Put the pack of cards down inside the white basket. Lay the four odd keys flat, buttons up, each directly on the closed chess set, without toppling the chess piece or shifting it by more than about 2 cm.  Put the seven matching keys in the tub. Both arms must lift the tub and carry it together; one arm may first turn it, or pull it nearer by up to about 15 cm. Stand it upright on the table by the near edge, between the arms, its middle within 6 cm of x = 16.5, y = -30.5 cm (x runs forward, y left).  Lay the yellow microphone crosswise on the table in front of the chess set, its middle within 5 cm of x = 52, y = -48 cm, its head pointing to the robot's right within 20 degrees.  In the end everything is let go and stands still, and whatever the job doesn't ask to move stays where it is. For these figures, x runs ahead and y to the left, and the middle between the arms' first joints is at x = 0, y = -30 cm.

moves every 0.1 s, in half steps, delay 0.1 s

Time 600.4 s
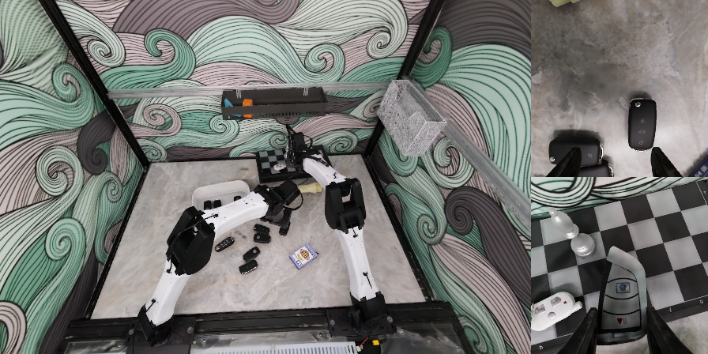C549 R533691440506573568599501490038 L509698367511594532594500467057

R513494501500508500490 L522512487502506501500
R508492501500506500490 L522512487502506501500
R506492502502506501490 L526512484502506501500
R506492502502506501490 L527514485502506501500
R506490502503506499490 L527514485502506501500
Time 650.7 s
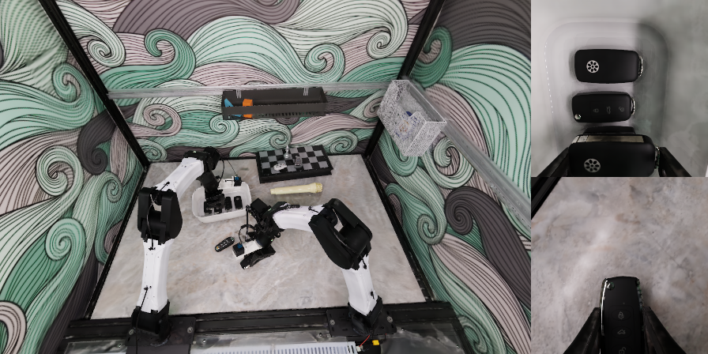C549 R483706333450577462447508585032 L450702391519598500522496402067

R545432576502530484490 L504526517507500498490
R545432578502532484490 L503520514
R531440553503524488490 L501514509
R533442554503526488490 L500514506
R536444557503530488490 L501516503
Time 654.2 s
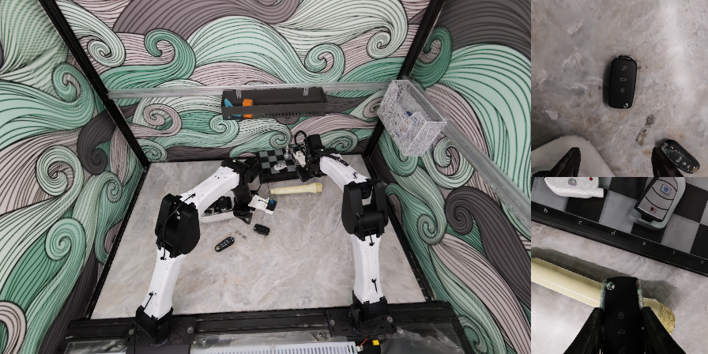C549 R538691419485588546590493542032 L484696368516598490473495404059

R549464611534538518490 L551522475506520491500
R536460589528528515490 L537508487506514491500
R533460581527524513490 L524498494506508491500
R528458576525520512490 L514494497503506493500
R527458575526518510490 L508492497500504494500
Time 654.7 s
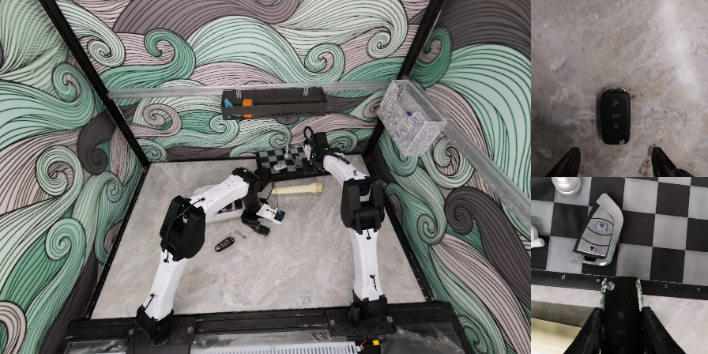C549 R545693433489582556597497524032 L490702365516598491465497407059

R527462569524516509490 L509486495500504494500
R526464560522514509490 L507486494500504496500
R523460556522512509490 L507486494500504496500
R520458553520510508490 L507486494500504496500
R519456550521508506490 L504488495
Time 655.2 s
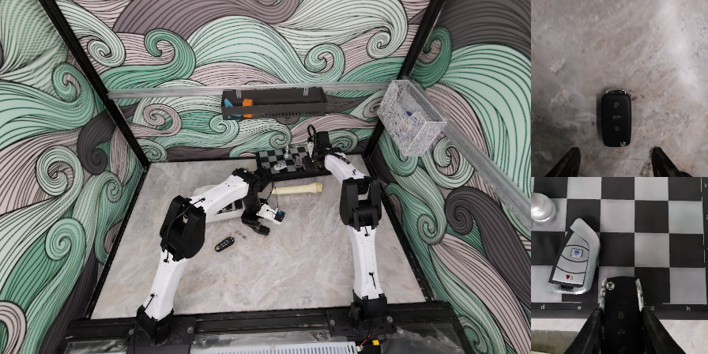C549 R549695439490580559599499517032 L491701365517598491464498407059

R517456550521508506490 L504488495
R518460548521508506490 L501492496
R517460545519508505490 L501498496
R514458540519506505490 L500502496
R511454537517504505490 L499502497
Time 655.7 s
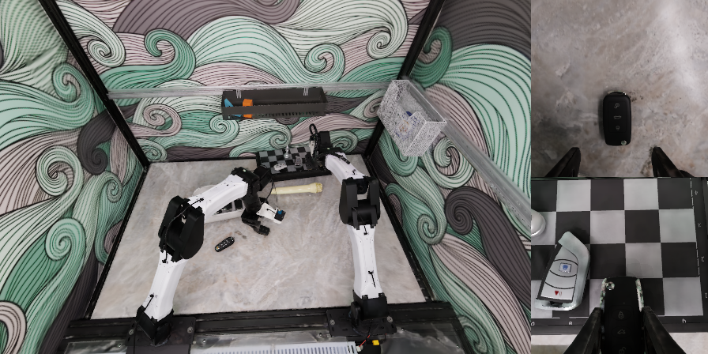C549 R550696441491579561599501514032 L491700365519598491463499407059

R510452534518504503490
R508452533518504503490
R509456532516504502490
R509460527516502502490
R507472520512502503490
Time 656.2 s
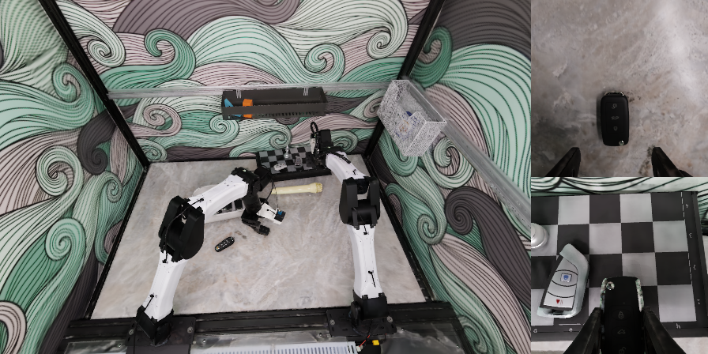C549 R551692445491575565599501513032 L491700364519598491463498407059

R505488509
R499494502
R496496499
R496498499
R496498499
R496498499
R496498499
R496498499
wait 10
R500518506 L502528501500496500500
R499536514 L504552500500492500500
R497546518 L507568498499492502500
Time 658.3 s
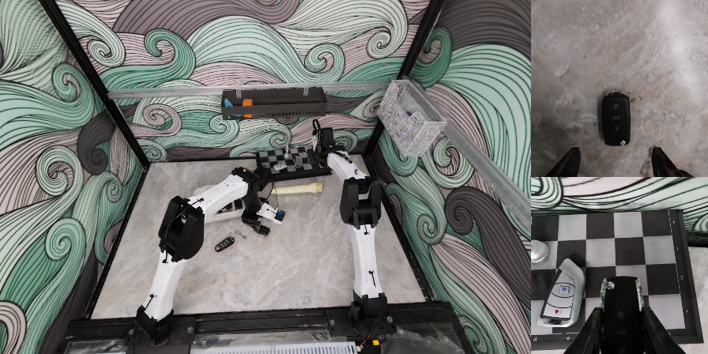C549 R552691446491573567599501512032 L492701364519598491463499407059

R498558521 L507574498499494502500
R500556517 L510562502
R499544514 L507552498
R499528514 L505540498
R499518514 L503534497
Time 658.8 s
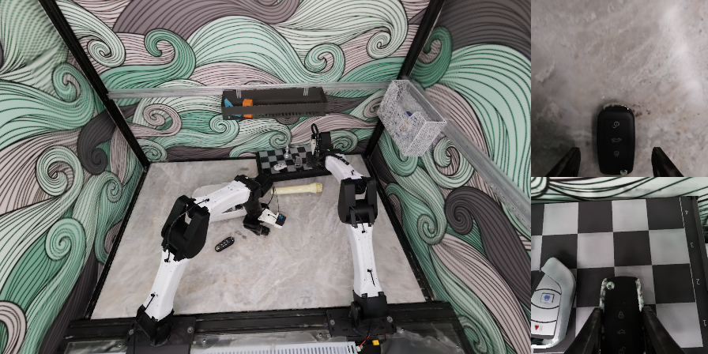C549 R552698448491574566599501512032 L492709364519598492465499406059

R499514514 L501530496
R498518510 L500528496
R499520508 L498528493
R500522506 L498526493
R500524504498500499515 L498524493
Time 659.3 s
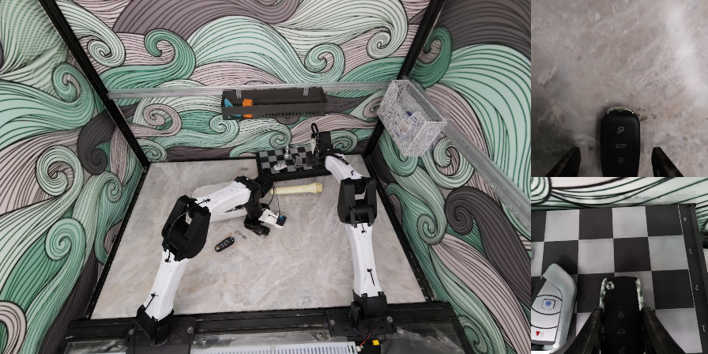C549 R552697449491573568599501512032 L493710365520598493465500406059

R500522504498500499515 L497524492
R499520504498500499512 L497522492
R500516500 L498514495
R501510498 L500504500
R501504498 L499500502
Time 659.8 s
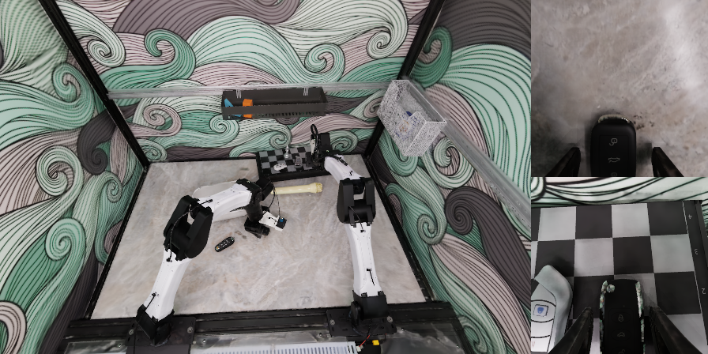C549 R552700450491573567599501512046 L493713364519598491466498406059

R501488492 L497498501502500501464
R501472486 L497498501500500500464
R502448477 L498498499500500500480
R502424467 L500496500500500500489
R504412463 L500478500500500500489
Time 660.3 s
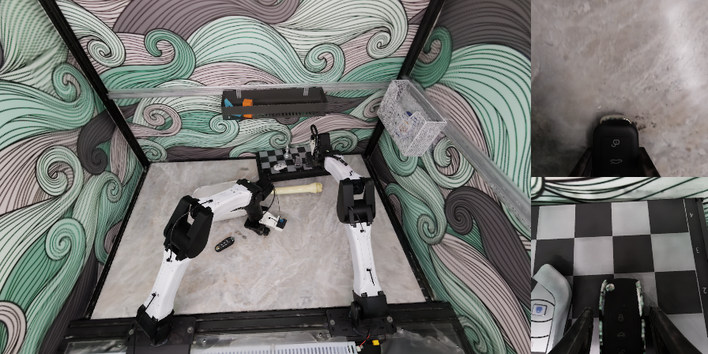C549 R552700449491574567599501512046 L493713364518598492466498406033

R503400465 L500458500500500500489
R501416475 L497436503499488502490
R502446477 L496414509501478503490
R502472479 L492408514501464503490
R502480479 L486408514500456504490
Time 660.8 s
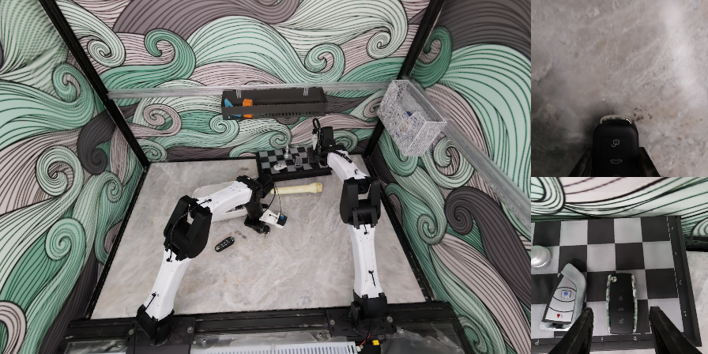C549 R552690447491573568599501512046 L492708365517598492473496404033

R501478481 L479410515500448506490
R503478482 L478410517502446505490
R501476486 L475412520502442505490
R501472492 L472416523504442506490
R499476497 L468420528505440504490
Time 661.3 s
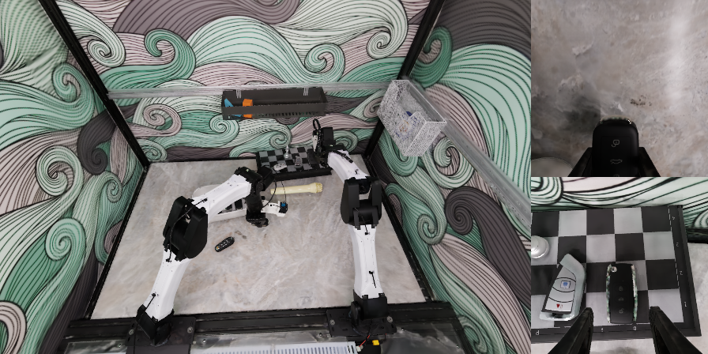C549 R552688445491574566599501512046 L490699367513599494503494400033

R500490500 L465424529505440504490
R501504498 L463432528505440504490
R501512498 L465432529505440504490
R500512500 L465440529506440502490
R499508502 L464446531505440504490
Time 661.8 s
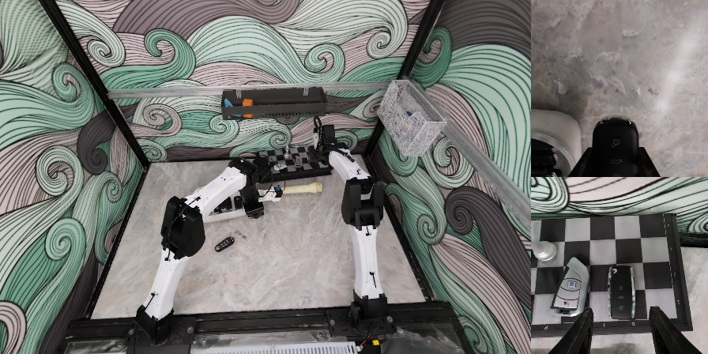C549 R552686444491574567599501512046 L486691372510599500537496407033

R499506502 L462456530505440504490
R499506502 L462458532505440504490
R501506503 L460472531505440504490
R501504503 L459480533503440503490
R499504502 L458486535505440504490
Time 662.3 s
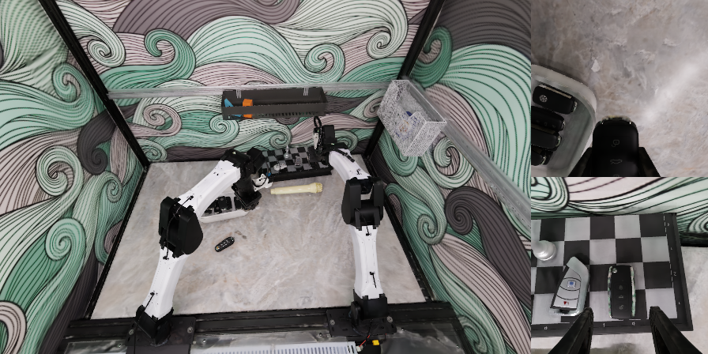C549 R552686444491574567599501512046 L481685376508600505563499423033

R499504502 L459486538505440504490
R499506502 L459488538506440502490
R501504503 L461490539506440502490
R499504502 L459496538506440502490
R499504502 L458498542508440501490
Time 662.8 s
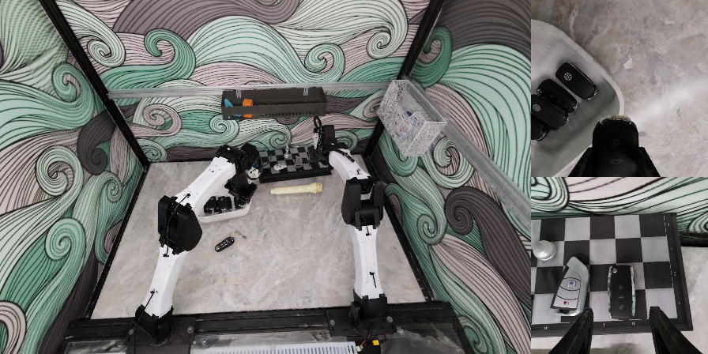C549 R552686444491574567599501512046 L475684382504600509588501452033

R499504502 L456502541508440501490
R501504503 L457502543511440500490
R499504502 L457508545511440500490
R499504502 L459514549513442501490
R500506500 L460520547511444500490
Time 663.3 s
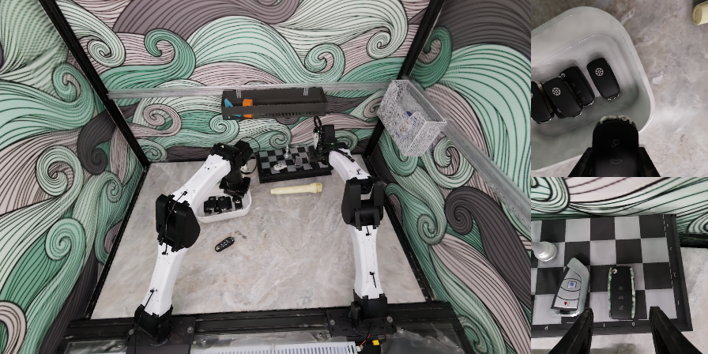C549 R552686444491573568599501512046 L469685387500599512599502485033

R500508500 L462524543511450500490
R500506500 L464524537510456502490
R500506500 L473516530508470501490
L478510528508476501490
L479510526508480501490
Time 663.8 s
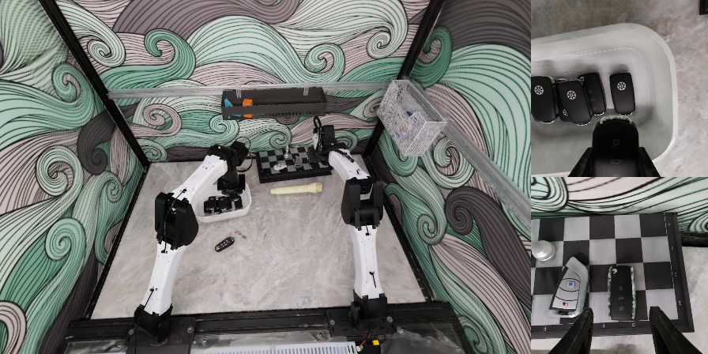C549 R552687445491574567599501512046 L465689391498599515600501507033

L477514525508480501490
L475516525507480503490
L475512527507480503490
L476508527508480501490
L479506522507486503490
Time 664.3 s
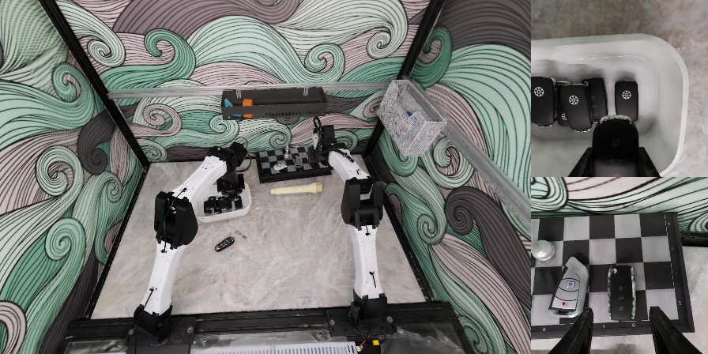C549 R552687445491574567599501512046 L463691393497599516599501517033

L480506518506490502490
L483504515505494504490
L485500516505494504490
L486498514505496504490
L486498514505496504490
